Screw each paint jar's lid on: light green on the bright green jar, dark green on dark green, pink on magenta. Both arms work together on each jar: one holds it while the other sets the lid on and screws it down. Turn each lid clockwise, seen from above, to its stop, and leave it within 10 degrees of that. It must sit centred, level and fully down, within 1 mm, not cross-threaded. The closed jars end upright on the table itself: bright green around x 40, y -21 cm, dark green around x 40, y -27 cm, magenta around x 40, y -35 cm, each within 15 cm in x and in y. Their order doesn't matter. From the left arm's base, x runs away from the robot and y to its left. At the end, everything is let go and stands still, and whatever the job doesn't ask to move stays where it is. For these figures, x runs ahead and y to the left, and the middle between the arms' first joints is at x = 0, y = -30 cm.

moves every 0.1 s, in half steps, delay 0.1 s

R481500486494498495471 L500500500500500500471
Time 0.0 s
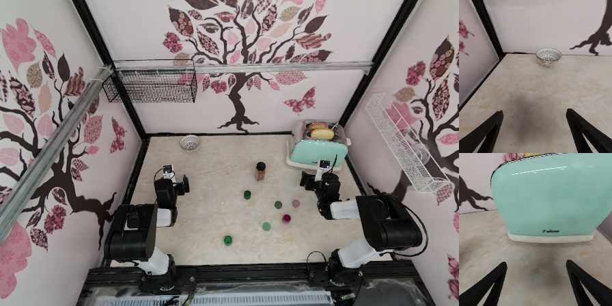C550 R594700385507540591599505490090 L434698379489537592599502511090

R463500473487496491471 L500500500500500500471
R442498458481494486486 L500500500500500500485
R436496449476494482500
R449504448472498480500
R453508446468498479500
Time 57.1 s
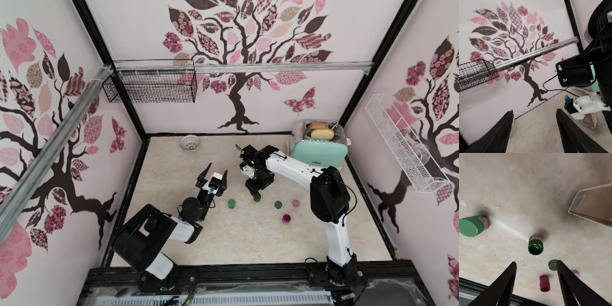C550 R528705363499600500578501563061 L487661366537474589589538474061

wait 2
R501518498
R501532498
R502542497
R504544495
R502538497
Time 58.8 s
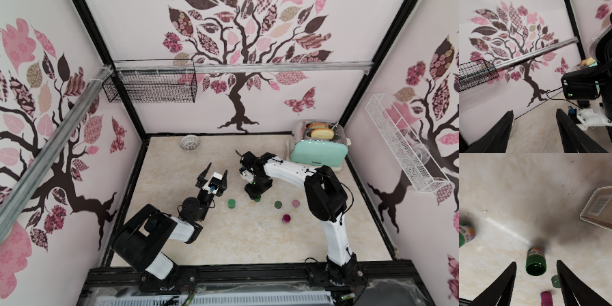C550 R528715364498600501578501563061 L487661366537474589589538474061

R506508492
R505508494
R505506494
hold
hold
hold
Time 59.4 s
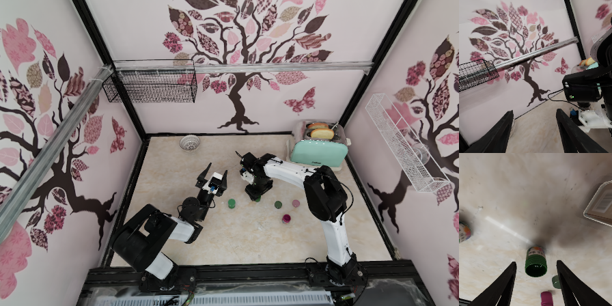C550 R529716363499600500578501563061 L487661366537474589589538474061

hold
R498498499500500500460
R500500500500500500460
R500500500500500500478
R500498500500500500492
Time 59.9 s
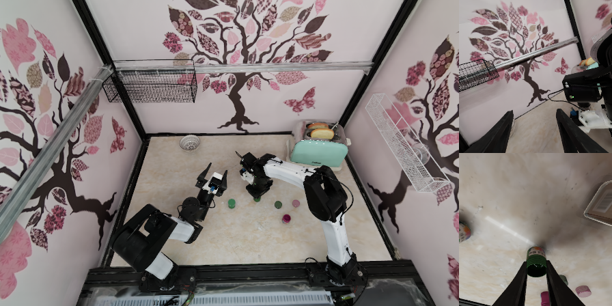C550 R529716363499600500578501563028 L487661366537474589589538474061

R500500500500500500492
R500498500500500500492
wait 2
R503476500500498503490
R506452499501498506490
R520426497505494511490 L512500497500502500500
R534402495507492517490 L526500492500506500500
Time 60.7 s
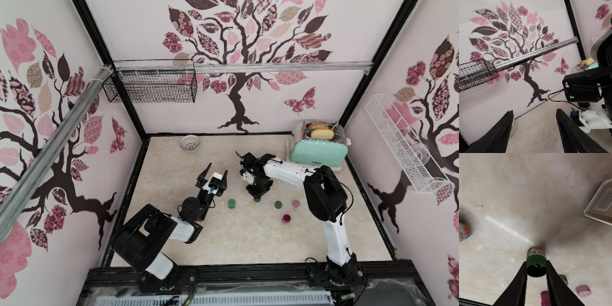C550 R529715362500600499578501563028 L487661366537474589589537473061

R542384493511490523490 L534498487500508500500
R549384491511490523490 L542502486500508500500
R547396487508488520490 L548504485499508502500
R547406480505486521490 L553506484499508502500
R536430481503486517490 L539514491
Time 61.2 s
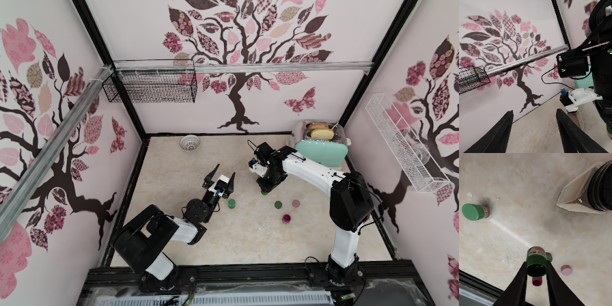C550 R536699362490599506575504566028 L495659362544472585587537467061

R535426479503486517490 L543520492496504505500
R535420479504486518490 L550522489496504505500
R541410478506486522490 L563518484498508506500
R534420480506488519490 L550518489498506506500
R532416479508488520490 L550520489498504506500
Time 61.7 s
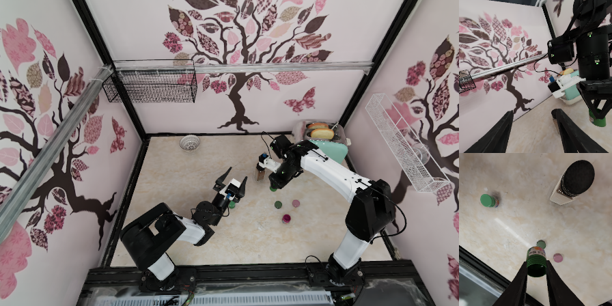C550 R545685360481598507571509570027 L508658357552471580584535458061

R531414478508486520490 L555524488498506506500
R534402477508484523490 L570526481498510506500
R525412486510488520490 L547524490500504507500
R519418484512488518490 L551522487500506507500
R517428480508488516490 L561522484500508507500
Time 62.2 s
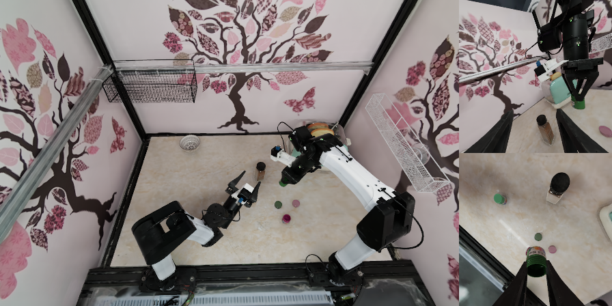C550 R552673358472596509567512573027 L519659353559471576580535451061

R517430480507488517490 L570526481500510507500
R512440487508492516490 L575530478499512509500
R504452488508492513490 L575532478499510509500
R497464488507494510490 L573530481499510509500
R496466492507494510490 L577534492497510510500
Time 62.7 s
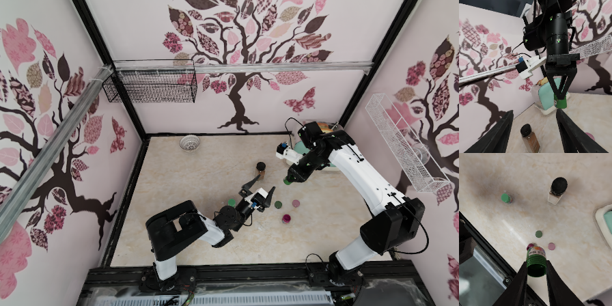C550 R555668356468594509564515575027 L534659348566470569575535443061

R495468494507496510490 L581540504496512512500
R496468495507496510490 L577546509497512515500
R497470498507498507490 L572552520497510515500
R498478499505498506490 L559554528494506515500
R498490499 L551552532495504514500
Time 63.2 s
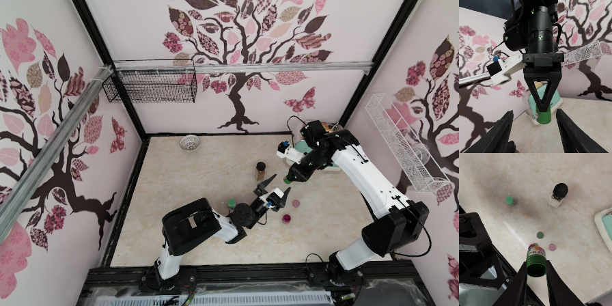C550 R555665356465593510562515577027 L546659348570468564571535439061

L542550530495502514500
R500504500 L529548528493502513500
R502504501 L521548530493500513500
R502504501 L516548529493498513500
R502504501 L519548528493498513500
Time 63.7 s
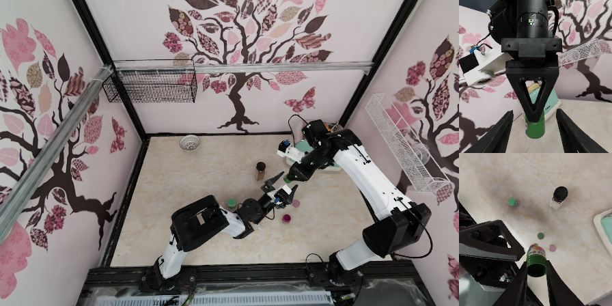C550 R554663355463592511562515577027 L554660352572469562569536437061

R500504500 L517550527493498513500
R500504500 L517548527493498513500
R500504500 L515548528493498513500
R500504500 L513548527495498511500
R500504500 L509548521493498510500
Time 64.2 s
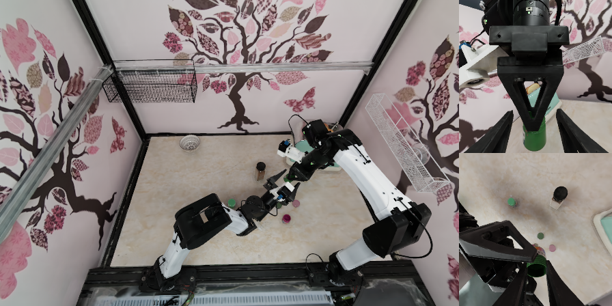C550 R554663355463592511562515577027 L556661354572469562569536437061

R500504500 L507548517492498511500
R500504500 L505544514493498510500
R500504500 L503542512495498511500
R500504500 L503540512495498511500
L503540512495498511500
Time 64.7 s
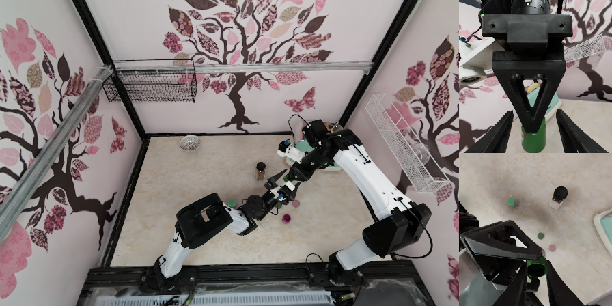C550 R554663355463592511562515577027 L557662355573470562569536437061

L503538512496498509500
L502528511497498508500
L501512506
hold
L498492499
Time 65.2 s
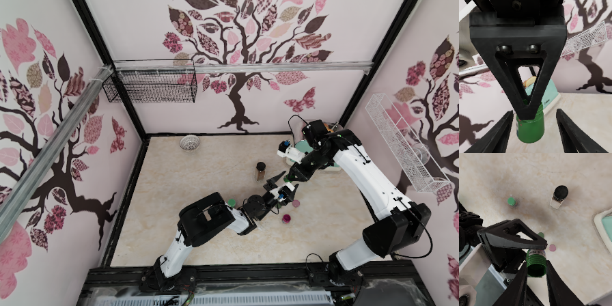C550 R554664355463592511562515577027 L557668357573475563567538436061

L500492497
L498492499
L498492499
L498492499
L498492499
L498492499
L498494499
L498492499
L498494499
L498494499
L498494499
L498494499
L498494499
L498494499
L498494499500500497460
L500494500500500497460
L500496500501500498477
R498498503 L504498495500502500488
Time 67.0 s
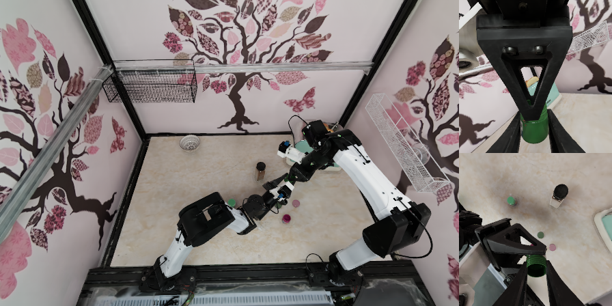C550 R555664355464593511562515577027 L557667358573475564568538437032

R498498503 L504498495500502500488
R498498503 L504498495500502500488
R498498503 L504498495
R498498503 L502498497
R499498504 L502498497
R498498503
R498498503
R498498503
hold
R498498503
R498498503
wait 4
R499498502500500500535
R499498502501500498535
R501500498500500500521
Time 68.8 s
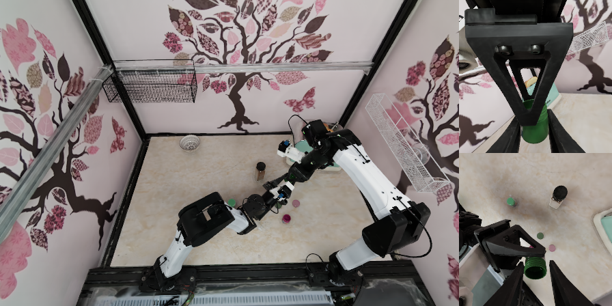C550 R554664356464592511562515577050 L557667357574475563567538437032

R504500491 L498506503
R505502489 L496508505
R504502488 L496508505
R509490487 L496508505
R513478485 L498508503
R517460483 L498508503
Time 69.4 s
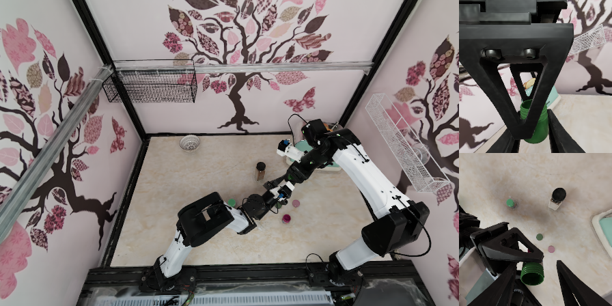C550 R554663356464592512562515577061 L557666357574474562567538436032

R523448485 L498508503
R518464486 L500506503
R511486485494498498500 L500506503
R505506486492498497500 L488508489
R503508490494498498500 L474510474
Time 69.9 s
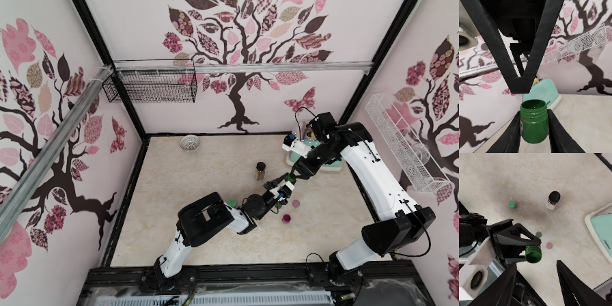C550 R557655355463592514563513577061 L557666357573474563568538437032

R502506494 L447506464
R502506494 L428484460502496497490
R501506496 L438460473504496491490
R500504497 L432444481507494487490
R500504500 L426450486504494491490
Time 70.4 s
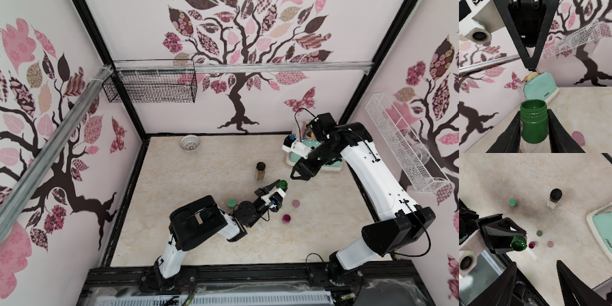C550 R557656355464592512562514577061 L548669351573478564567538437032

L421462487504494495490
R498522499496500495500 L417460492504492495490
R500544497495502489500 L412462496502492494490
R501542498495502489500 L432474498501494496490
R498556503498504486500 L460484501
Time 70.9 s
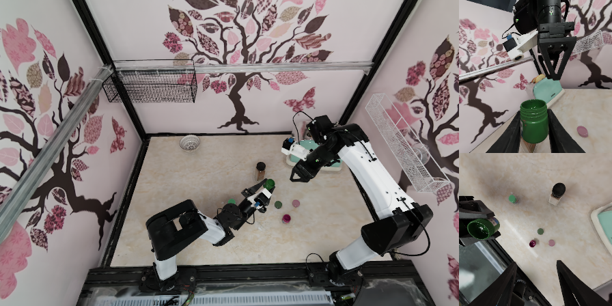C550 R557660353466594508562516577061 L534661348570475567571538440032

R495564511502504484500 L486496502
R493576510500506480500 L492506501
R492578514502508480500 L490506503
R493580520502508480500 L492508501
R493582520502508480500 L493504503
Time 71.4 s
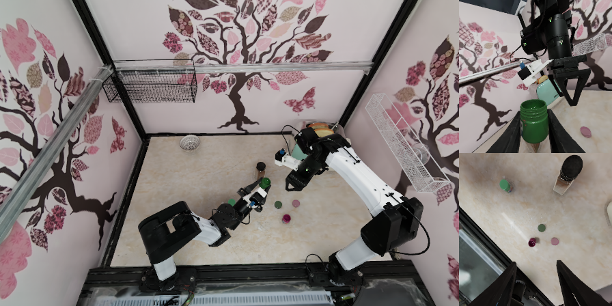C550 R556672351474596503563515577061 L531660348569474567572537441032

R493586520502508480500 L494500501
R493586520504510478500
R493582520505510479500
R493584520504510478500
R494580518504508481500
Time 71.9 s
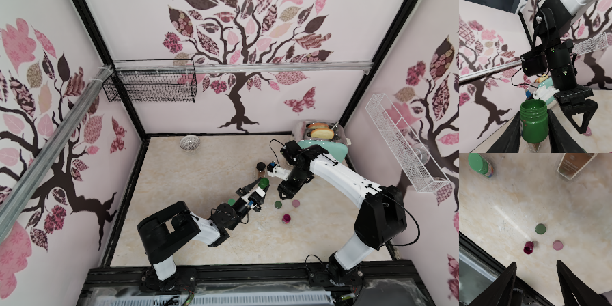C550 R554691351487599498565511575061 L530660349569474568572536441032

R496572516504508481500
R498556516506508485500
R499544514507506487500
R501538513505506489500
R500536510505506489500
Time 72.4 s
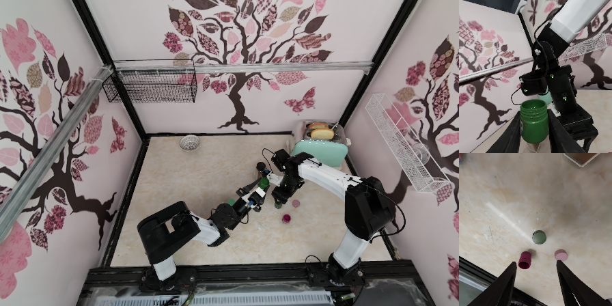C550 R553703353494600497567507574061 L530660348569474568572536441032

R503534507504504491500
R504528505504504491500
R504524505504504491500
R502524504504504491500
R503526502504504491500
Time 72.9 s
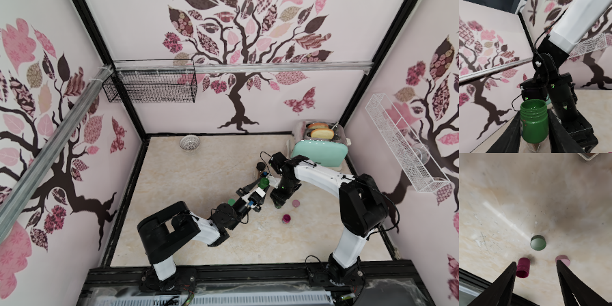C550 R552708353496600497568505573061 L530660348569474568572537441032

R504524501503504492500
R505516504503504492500
R505510504503502492500
R505508504503502492500
R505506504505502494500
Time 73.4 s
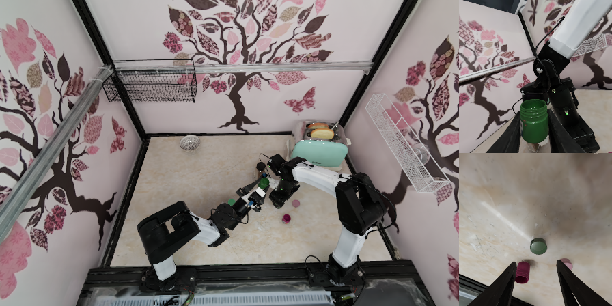C550 R552711353498600496568504573061 L530660348569474568572536441032

R503504502505502494500
R503504502504502495500
R504504501
R504502501
hold
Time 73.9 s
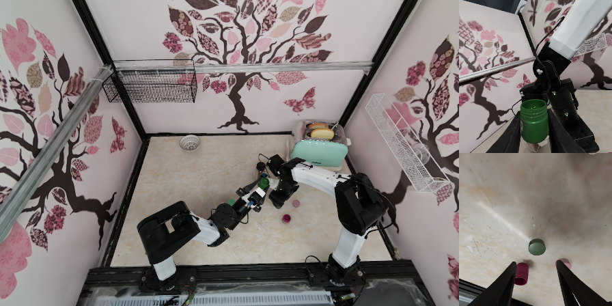C550 R552711354500600499569501573061 L530660348569474568572536441032

hold
hold
hold
R500516500
R500528500
R500534500
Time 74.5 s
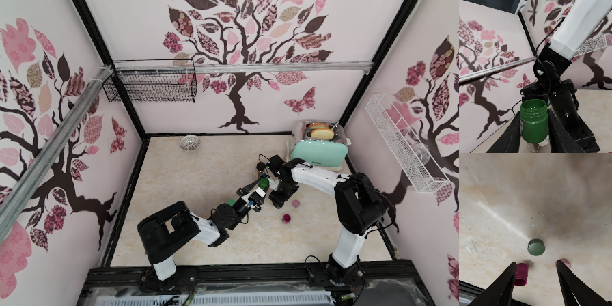C550 R553712354501600498569501572061 L530660348569474568572536441032

R499530504
R496522509
R495518511
R496518509
R498518506
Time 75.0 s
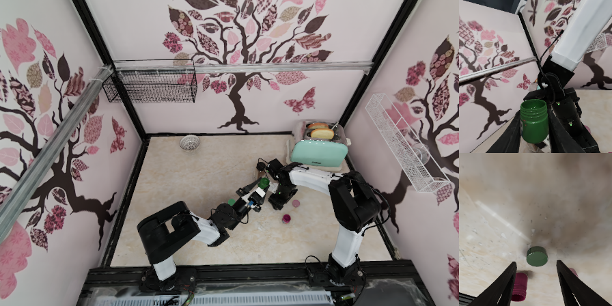C550 R553718353501600498569501572061 L530660348569474568572536441032

R499518504
R499512504
R498506506
R498502506
R499500504
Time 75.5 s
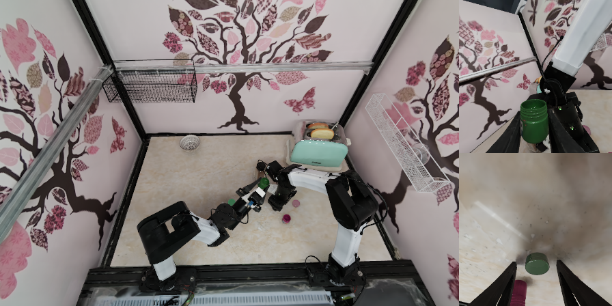C550 R553721354501600498569501572061 L530660348569474568572536441032

hold
hold
R500500503499500502460
R500500503499500502460
R499500502500500500478
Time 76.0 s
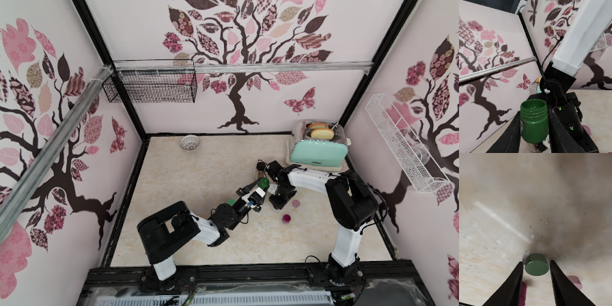C550 R553721354501600498569501572041 L530660348569474568572536441032

R499498502500500500486
R499498502500500500486
R499498502500500500486
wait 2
R499478502500494503490
R500456503502490504490
R503432507504476508490
